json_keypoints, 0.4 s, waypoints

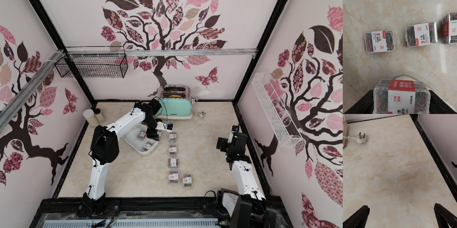R 299 -382 130, 73 -19 -66, -25 -97 0, 93. L 370 21 110, -3 -29 -96, -99 17 -2, 69. Camera -129 -60 899, 64 0 -77, -1 -100 -1
{"right": {"points": [211.6, -359.6, 208.8, 313.5, -327.4, 130.1, 285.1, -437.1, 130.1]}, "left": {"points": [372.8, 55.7, 225.1, 326.1, 28.7, 109.1, 413.3, 13.6, 111.3]}}

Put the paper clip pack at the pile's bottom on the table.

{"right": {"points": [211.2, -359.8, 208.7, 313.1, -328.0, 129.9, 284.7, -437.7, 130.4]}, "left": {"points": [323.9, -66.1, 225.4, 295.5, -111.3, 111.3, 371.7, -108.0, 116.7]}}
